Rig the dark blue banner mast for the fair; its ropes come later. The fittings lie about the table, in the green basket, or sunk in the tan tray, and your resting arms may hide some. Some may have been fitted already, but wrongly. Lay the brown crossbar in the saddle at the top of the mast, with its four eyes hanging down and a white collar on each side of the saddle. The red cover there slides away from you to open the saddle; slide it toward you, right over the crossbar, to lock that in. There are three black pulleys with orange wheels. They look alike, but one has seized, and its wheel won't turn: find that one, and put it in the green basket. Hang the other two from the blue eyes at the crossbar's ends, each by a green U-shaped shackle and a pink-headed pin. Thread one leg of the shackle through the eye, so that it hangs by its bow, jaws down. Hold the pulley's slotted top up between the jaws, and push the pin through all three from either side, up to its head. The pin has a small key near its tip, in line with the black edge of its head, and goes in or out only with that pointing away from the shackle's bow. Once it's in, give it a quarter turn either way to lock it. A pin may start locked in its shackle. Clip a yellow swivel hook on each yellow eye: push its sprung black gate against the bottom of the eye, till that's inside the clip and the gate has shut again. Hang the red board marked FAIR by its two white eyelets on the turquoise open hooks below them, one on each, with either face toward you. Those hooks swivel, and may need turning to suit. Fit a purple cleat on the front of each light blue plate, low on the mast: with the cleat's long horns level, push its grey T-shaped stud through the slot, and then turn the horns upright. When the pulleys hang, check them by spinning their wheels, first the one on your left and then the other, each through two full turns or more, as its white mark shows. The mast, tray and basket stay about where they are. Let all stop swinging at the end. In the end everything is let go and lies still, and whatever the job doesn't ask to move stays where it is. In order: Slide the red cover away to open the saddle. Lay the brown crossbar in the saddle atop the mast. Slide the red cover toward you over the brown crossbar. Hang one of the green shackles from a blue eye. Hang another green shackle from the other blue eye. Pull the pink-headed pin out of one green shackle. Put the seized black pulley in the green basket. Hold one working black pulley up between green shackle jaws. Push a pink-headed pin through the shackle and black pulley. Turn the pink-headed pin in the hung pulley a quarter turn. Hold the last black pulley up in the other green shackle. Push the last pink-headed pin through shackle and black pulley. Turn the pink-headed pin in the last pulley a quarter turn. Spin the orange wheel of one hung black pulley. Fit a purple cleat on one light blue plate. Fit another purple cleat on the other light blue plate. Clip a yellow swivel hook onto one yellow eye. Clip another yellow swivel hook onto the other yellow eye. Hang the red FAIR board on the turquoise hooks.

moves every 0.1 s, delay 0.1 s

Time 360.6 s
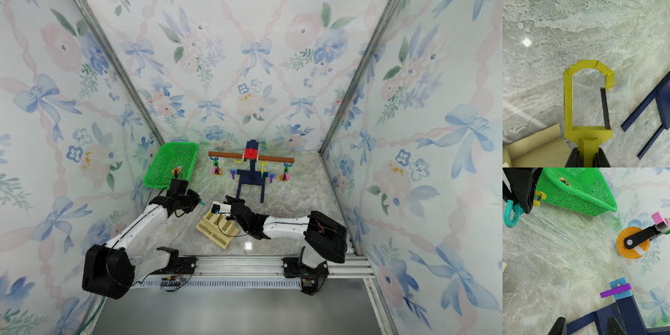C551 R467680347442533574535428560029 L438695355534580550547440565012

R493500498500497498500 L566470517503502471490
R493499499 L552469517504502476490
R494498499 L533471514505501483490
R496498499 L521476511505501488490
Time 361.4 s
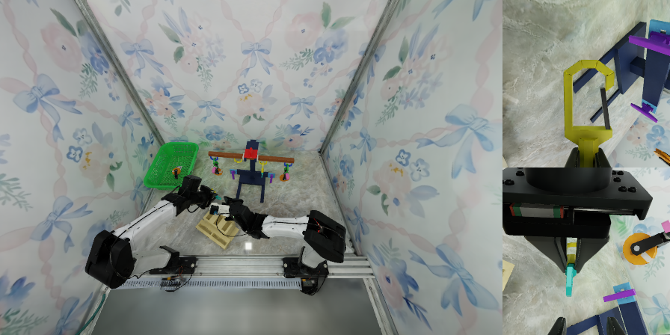C551 R465680346440535573532428561029 L452691358550572549534432565012

L508486505505501496490
L505489503504501497490
L503492502
L501495500
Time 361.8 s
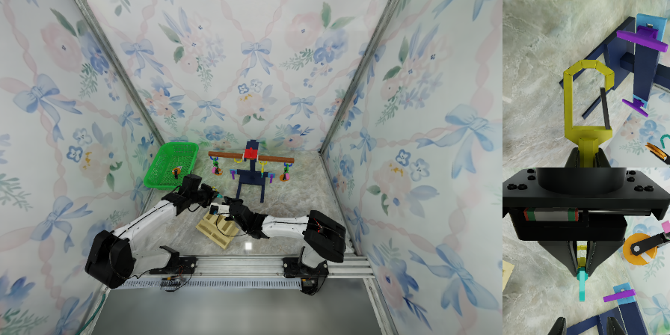C551 R465680346440534573532428561029 L454688359553568551532429563012

L500496500
L500498499
hold
hold
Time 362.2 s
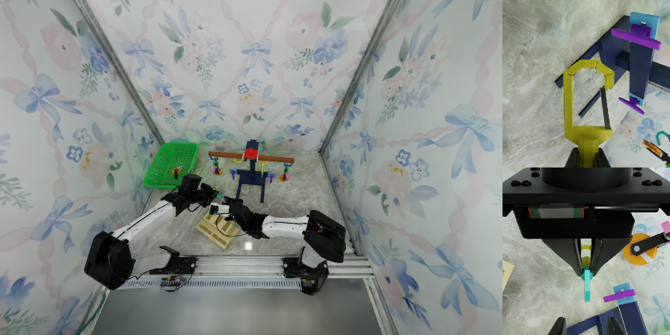C551 R465680346440534573532428561029 L454687359553567551532428562012

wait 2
R497502506499502501500
R493503512497503502500
R490505516497503502500
R490506518497503502500
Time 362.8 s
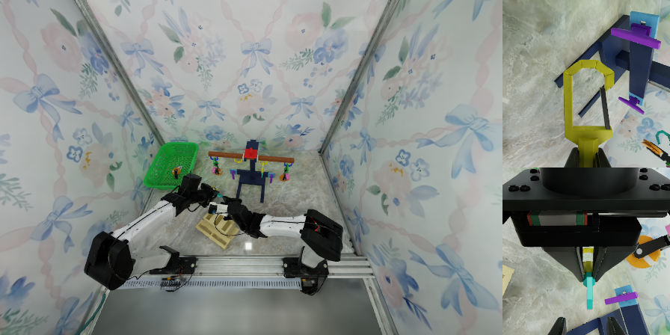C551 R462681348441535572533428562029 L454687359553567551532428562013

R492507517498502502500
R493506518
R495503515
R495499513500501503500
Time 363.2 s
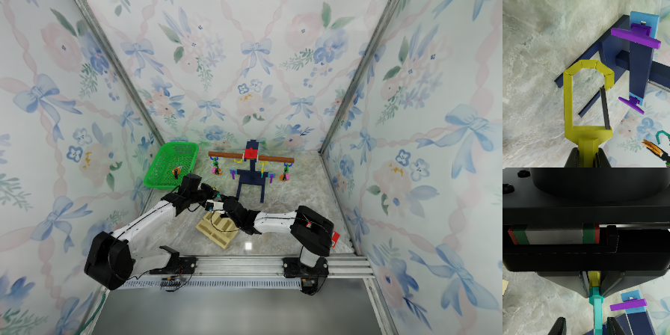C551 R459685352442538572532429563029 L454687359553567551532428562013

R498496510500501503500
R499495508501501503500
R501496506501501503500
R502497506
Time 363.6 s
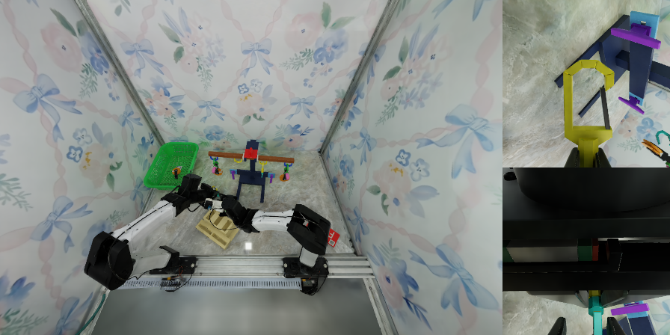C551 R458684353441537572533430563029 L454687359553567551532428562013

R502498506
R502498506
R502499505
R502500502
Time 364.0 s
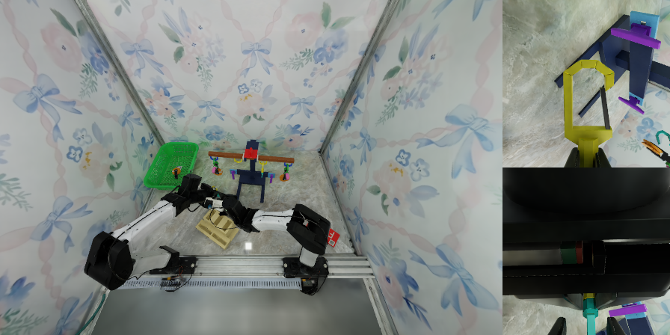C551 R458683354441536573535430562029 L454687359553567551532428562013

hold
hold
R501502499
R502503499
